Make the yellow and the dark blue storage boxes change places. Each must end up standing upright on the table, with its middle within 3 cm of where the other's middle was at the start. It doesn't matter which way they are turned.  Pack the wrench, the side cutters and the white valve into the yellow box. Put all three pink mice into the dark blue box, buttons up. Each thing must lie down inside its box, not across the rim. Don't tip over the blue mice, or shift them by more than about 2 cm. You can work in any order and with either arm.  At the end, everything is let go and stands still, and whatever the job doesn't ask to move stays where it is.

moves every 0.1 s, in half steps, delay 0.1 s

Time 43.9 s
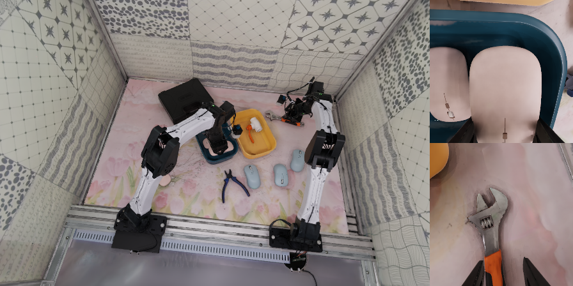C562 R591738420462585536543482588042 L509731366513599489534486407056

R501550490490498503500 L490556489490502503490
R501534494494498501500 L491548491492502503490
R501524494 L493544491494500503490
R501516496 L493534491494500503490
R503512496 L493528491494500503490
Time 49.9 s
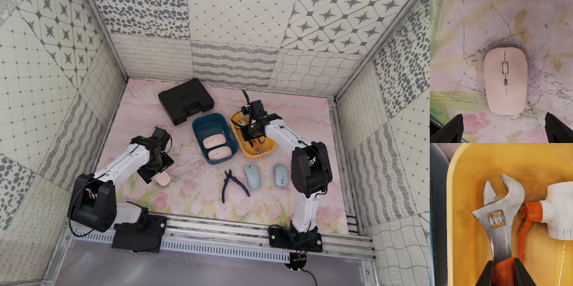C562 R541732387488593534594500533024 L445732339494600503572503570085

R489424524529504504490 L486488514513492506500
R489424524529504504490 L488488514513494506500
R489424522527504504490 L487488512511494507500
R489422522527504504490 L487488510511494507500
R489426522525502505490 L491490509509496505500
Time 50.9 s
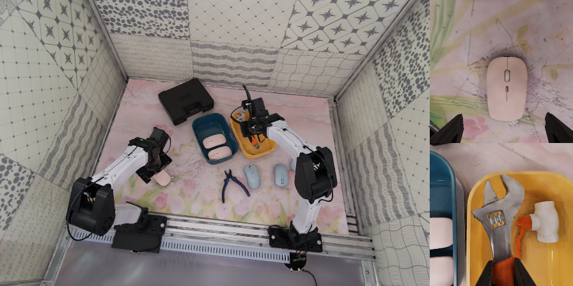C562 R539723390487588546595499530024 L443731341491599508569501573085

R500504500
R500504500
R500504500
hold
R500504500
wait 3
R500532500498498498490 L504526501
R498562502494496497490 L506554503
R498588502492494497490 L506570503
R500608500487494496490 L506572503
R502598498489494495490 L510552511506502497500
R500574500494494499490 L510538513508502497500
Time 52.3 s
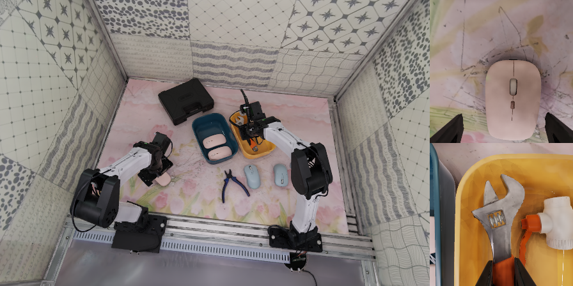C562 R539733390488590542595498531024 L443740340490599505569504573085

R496550503 L508524511506502497500
R497540504 L507514507
R498534502 L504510503
R502532498 L504508497
R503528496 L503508496
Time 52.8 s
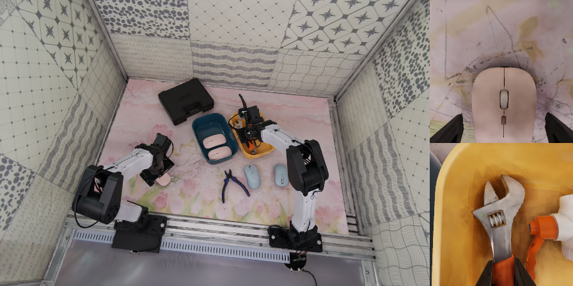C562 R538739391487590542595498533024 L444743342491599508568500573085

R503524496 L503508494
R503524494 L501508494
R503524494 L501504496
R503524494496498499514 L502502498500500500460
R503516496496498499511 L502500500500500500460
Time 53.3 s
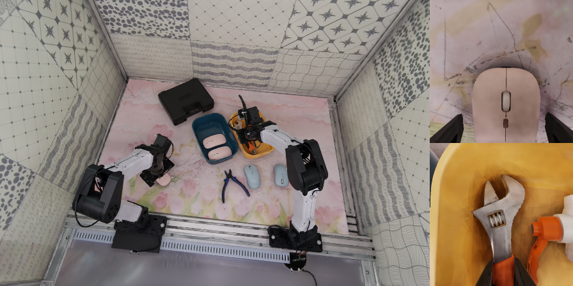C562 R538741390487590541594499533024 L443744342491599508569501573076

R502506498498498500510 L502500500500500500460
R503506494 L502500500500500500460
R505508491 L502500498500500500460
R503508490 L502500498500500500460
R503490490 L504466503
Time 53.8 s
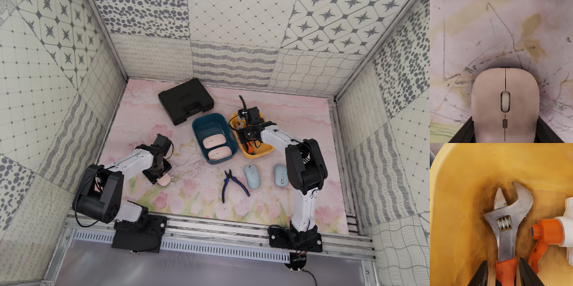C562 R538741391486590542594499534034 L443744342491599508569501573055

R503472490 L507434507
R501458492 L517408520500504500490
R500442498 L525398533504510497490
R497434504 L524412525500512500490
R496416499506502501500 L525428521496524501490
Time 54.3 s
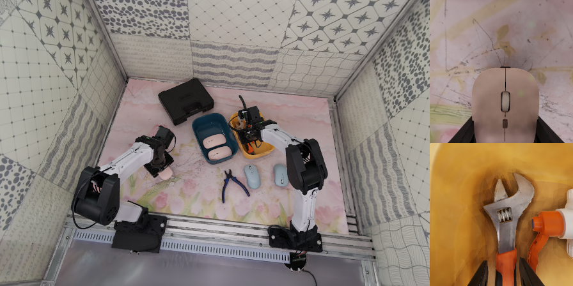C562 R539741389487592538594499534034 L447733346492599510571499570055

R496400497506502501500 L528438525494538503490
R493386493508502501500 L535446534494548503490
R495382493508502501500 L540450539494554503490
R491390477502502502500 L540456541496556503490
R487402463498502500500 L540460543496556503490
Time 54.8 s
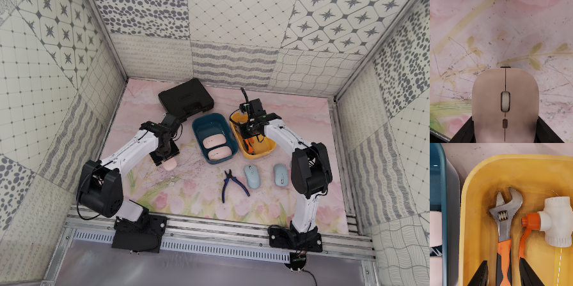C562 R538727389486591539594499534034 L455723354493599511585500552055

R486408454496504499506 L540466543498558502490
R485408450494504499506 L542468545498558502490
R486424439494506497511 L543470547500560502490
R486440429494508497508 L543470549502560502490
R487456419493508495512 L543474549502560502490
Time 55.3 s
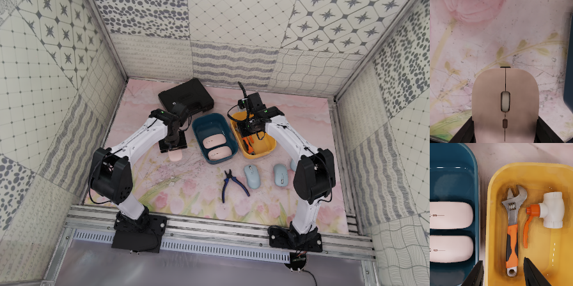C562 R535715382486593535594500535045 L463718363495599511598502520055

R487466415491510495508 L545476548502558502490
R490484415489510495512 L545478548502558502490
R493496416489512495509 L545478548504558501490
R493502416489512495513 L543478549504560503490
R491502420491512495508 L545478550504560503490
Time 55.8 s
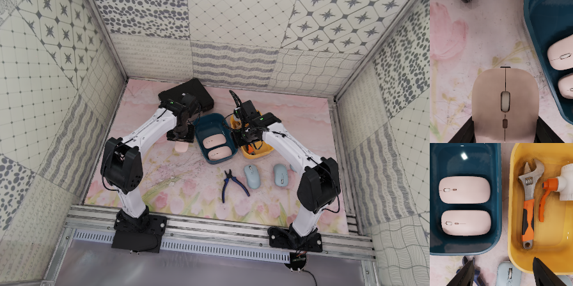C562 R531714368489595529594501534065 L472716372498599513599504486055

R490500423493512495512 L547480552504560503490
R490500425493512495508 L545482550504560503490
R490502425493512495512 L545484550504560503490
R492504424493512495508 L545484550506560503490
R494508424493512495508 L547484552506560503490
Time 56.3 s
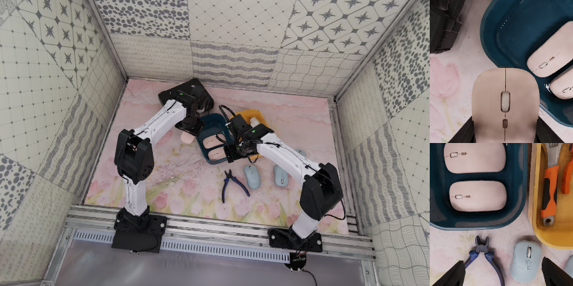C562 R527718353492597521595501532083 L480715381499599515588508453056

R494512428493512495500 L549486552506560503490
R495514430495512495506 L552488554506560503490
R493516432495512495500 L552492554506560503490
R497522446497512496500 L549498552506556503490
R497522462500512498500 L544502544504550503490
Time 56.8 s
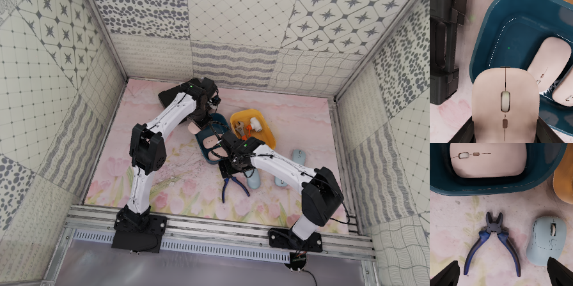C562 R524724339496599514596500530093 L489715391502598518567512427056

R501522476502510500500 L537502537504544503490
R498514482502508500500 L528506527504538501490
R496510486502506500500 L521508519504530499490
R496508488502506500500 L518508516504526499490
R498510486 L519508518504522497490
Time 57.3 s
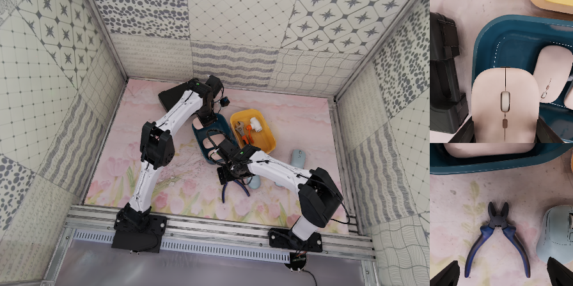C562 R523730335497599512596500526093 L494718396502598518548515413056

R502512486 L521508521506518497490
R500512486 L521506523507516495490
R500512486499504496500 L524500525509516493490
R500510486 L524498525509514493490
R502508488 L519498520507512493490
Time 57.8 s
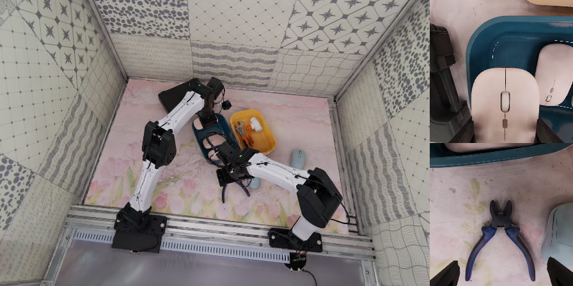C562 R522732333496599512597500525093 L495722397502598518539516409056

R505508489 L517498518505508493490
R507506491 L516494516505506493490
R507506491 L514494514505504493490
R507506489 L514492514505504493490
R507506489 L514490514505504493490
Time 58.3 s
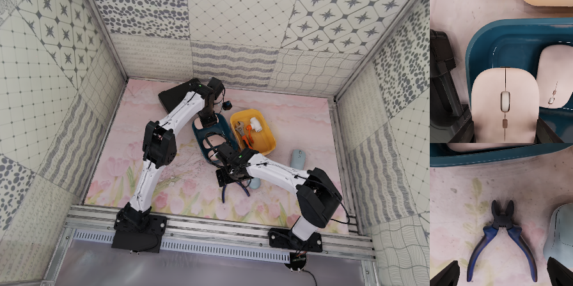C562 R522732333496599512597501525093 L496722398502598518537516408056

R507504491 L512492513503502494490
R506502497 L509494509503502496490
R504502501 L505498505
R504502499
hold
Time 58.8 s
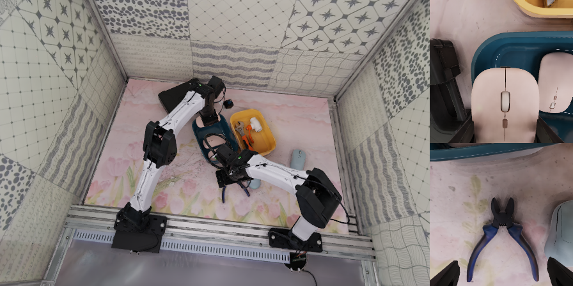C562 R522733333497599512597500524093 L498721400505598520536517408056

hold
hold
hold
R502522500 L500528502496498499490
R500544500 L500558502494498499490
R498544502498498502500 L500560502494498499490
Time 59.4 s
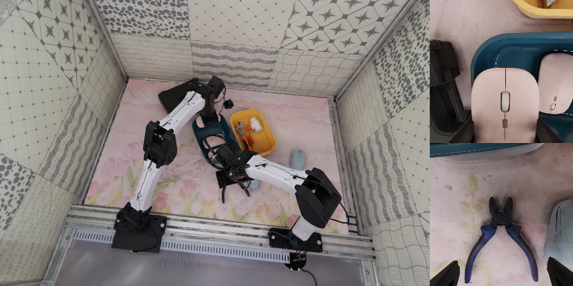C562 R523734332499599512597498524093 L498722400506598520535517408056

R493542507 L500580498490498501490
R487536512503498508500 L500586502490498499490
R485526512503498508500 L498566502492498499490
R487524512503498506500 L494560499492498499490
R491522509 L492550501494496499490
